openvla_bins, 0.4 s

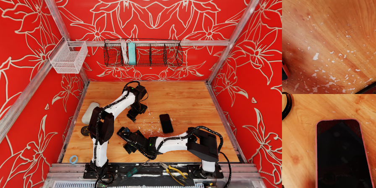R -76 297 840, -57 7 82, 63 -60 49, 93. L -16 155 879, 14 67 73, 66 -61 44, 88. Camera 879, 0 -64 -77

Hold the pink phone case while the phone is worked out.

128 128 128 128 128 128 255 128 128 128 129 128 128 240
